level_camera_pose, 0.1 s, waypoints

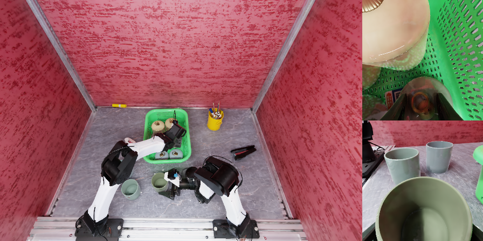R -83 877 287, -97 24 8, 9 3 100, 88. L -32 883 559, 10 78 62, 99 1 -17, 39. Camera 923, 1 78 62, 100 -1 0
R479719322403524508509503600088 L492721390510578562599501483039

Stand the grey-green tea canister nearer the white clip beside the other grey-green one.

R484718322403521508509502600089 L491714388511578562598501482038
